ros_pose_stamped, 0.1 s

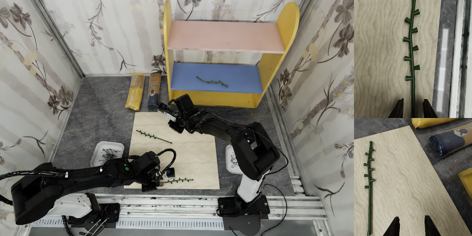R 370 -26 102, 44 49 -75, 85 -49 18, 28. L 110 34 27, 2 -48 -88, -100 -4 0, 24. Camera -123 -50 894, 54 0 -84, -4 -100 -3
right_pose: {position: {x: 0.3702, y: -0.0265, z: 0.1016}, orientation: {x: -0.795, y: -0.494, z: -0.339, w: 0.096}}
right_gripper: {position: 0.0277}
left_pose: {position: {x: 0.1098, y: 0.0335, z: 0.0271}, orientation: {x: 0.700, y: -0.670, z: 0.178, w: 0.171}}
left_gripper: {position: 0.0237}

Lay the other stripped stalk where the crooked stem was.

right_pose: {position: {x: 0.3423, y: 0.0094, z: 0.0768}, orientation: {x: -0.804, y: -0.506, z: -0.279, w: 0.139}}
right_gripper: {position: 0.0332}
left_pose: {position: {x: 0.1066, y: 0.0516, z: 0.0564}, orientation: {x: 0.691, y: -0.686, z: 0.157, w: 0.167}}
left_gripper: {position: 0.0243}
